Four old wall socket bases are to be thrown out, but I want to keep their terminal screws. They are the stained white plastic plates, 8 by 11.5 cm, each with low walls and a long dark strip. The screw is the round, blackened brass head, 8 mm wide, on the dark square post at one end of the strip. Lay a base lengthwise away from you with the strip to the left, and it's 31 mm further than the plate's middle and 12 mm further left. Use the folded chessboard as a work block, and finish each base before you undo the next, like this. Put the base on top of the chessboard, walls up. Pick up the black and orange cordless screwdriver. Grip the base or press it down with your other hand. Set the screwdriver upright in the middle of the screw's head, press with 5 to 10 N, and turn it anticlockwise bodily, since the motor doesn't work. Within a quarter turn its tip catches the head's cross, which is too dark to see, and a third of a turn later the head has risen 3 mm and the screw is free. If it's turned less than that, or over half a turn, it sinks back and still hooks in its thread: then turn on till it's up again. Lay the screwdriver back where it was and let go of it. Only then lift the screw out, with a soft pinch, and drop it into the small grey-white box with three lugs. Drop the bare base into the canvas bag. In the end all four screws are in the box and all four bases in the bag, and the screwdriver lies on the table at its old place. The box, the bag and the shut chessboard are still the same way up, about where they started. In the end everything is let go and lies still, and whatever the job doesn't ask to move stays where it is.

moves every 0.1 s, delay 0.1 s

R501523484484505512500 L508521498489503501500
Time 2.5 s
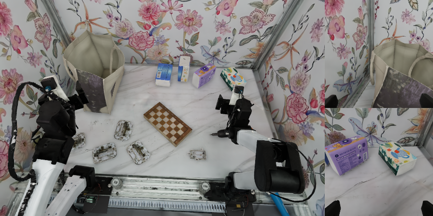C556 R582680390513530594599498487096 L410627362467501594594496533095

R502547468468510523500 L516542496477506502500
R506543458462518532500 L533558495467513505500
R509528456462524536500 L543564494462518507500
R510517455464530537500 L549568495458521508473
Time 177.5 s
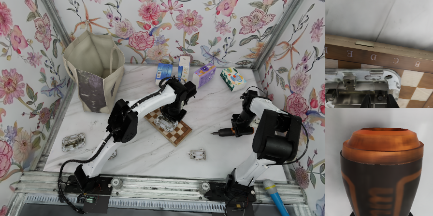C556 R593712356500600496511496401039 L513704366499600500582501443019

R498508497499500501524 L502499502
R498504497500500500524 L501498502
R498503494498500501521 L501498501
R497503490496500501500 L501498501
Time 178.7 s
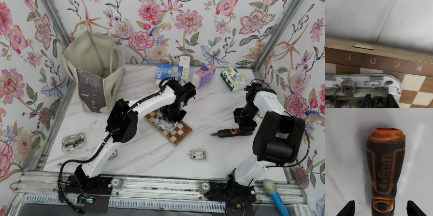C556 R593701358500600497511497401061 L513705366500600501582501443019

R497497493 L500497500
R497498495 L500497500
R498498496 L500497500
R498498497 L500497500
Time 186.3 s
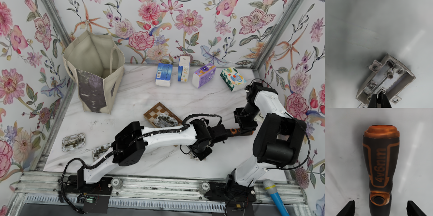C556 R593700356499600496511496401061 L542708328514598512559501419006

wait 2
L499506500
L498513500
L498512499
L500505500
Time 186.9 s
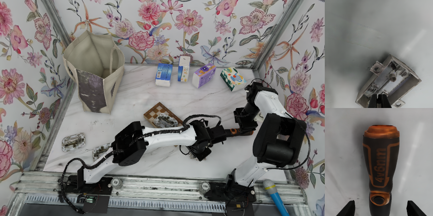C556 R593700356499600496511496401061 L541711328513599511560502420006

L504498501500501498508
L503497500500501499508
L502497500500501499506
L502497499
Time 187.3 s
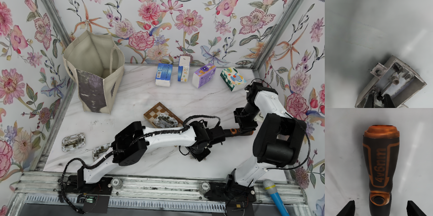C556 R593700356499600496511496401061 L541712328513598512560501420013

L502497499
L502497499
L497498498499501501500
L493499497499501503500
L492486496499511504500
L492473495500521504500
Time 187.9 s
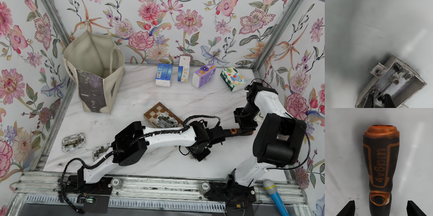C556 R593700356499600496511496401061 L540712328512599511558502419014

L477465512501535505500
L462464530501546507500
L442467548501554509540
L432470556500560510540
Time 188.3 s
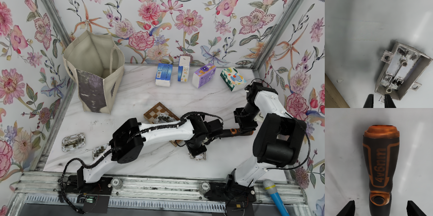C556 R593700356499600496511496401061 L535706335510599509532505405023

L429476554499562510536
L432481549497564510515
L438485543496558508508
L443486541495551506500
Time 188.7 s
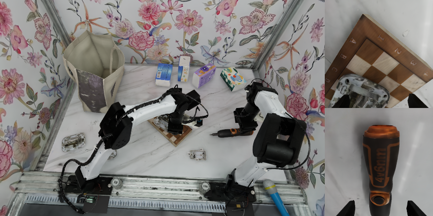C556 R593700356499600496511496401061 L511701360502600505475505403068

L460486532496539502500
L473489522496529500500
L487496505495519501500
L497501494494513501500
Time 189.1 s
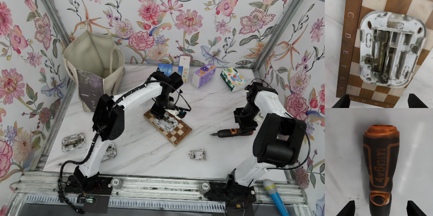C556 R593700356499600496511496401061 L499696374502600505450505414068

L502503489494508501500
L502503489495505500500
L502501489495503500500
L502501490496502500500
